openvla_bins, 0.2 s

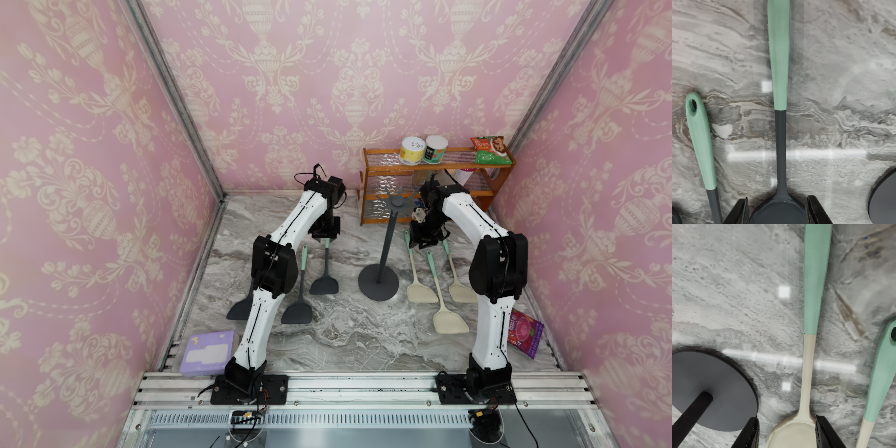R 271 73 942, -19 63 75, 98 12 15, 33. L -37 52 950, 0 58 82, 100 1 0, 34. Camera 877, -1 -63 -78

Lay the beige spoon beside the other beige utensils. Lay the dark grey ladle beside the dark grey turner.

128 128 129 128 127 129 93 128 128 129 127 128 128 94
